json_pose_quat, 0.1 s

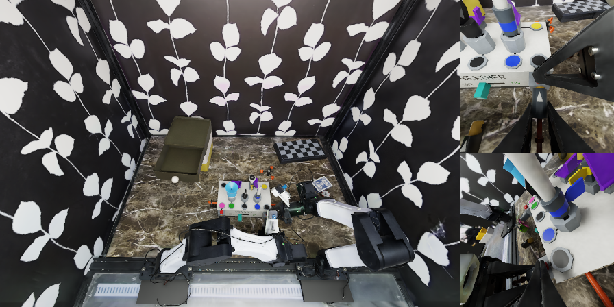R 198 -110 93, -1 91 -40, 72 -27 -64, 0. L 154 -102 63, 79 -3 -62, -5 -100 -1, 22. Camera -118 68 886, 63 -1 -77, 0 -100 1
{"right": {"position": [0.198, -0.110, 0.093], "rotation": [0.505, -0.771, -0.328, -0.207], "gripper": 0.000}, "left": {"position": [0.154, -0.102, 0.063], "rotation": [0.006, 0.898, -0.024, 0.439], "gripper": 0.022}}

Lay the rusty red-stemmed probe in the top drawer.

{"right": {"position": [0.198, -0.112, 0.088], "rotation": [0.495, -0.780, -0.326, -0.201]}, "left": {"position": [0.149, -0.101, 0.062], "rotation": [0.006, 0.898, -0.024, 0.440], "gripper": 0.011}}
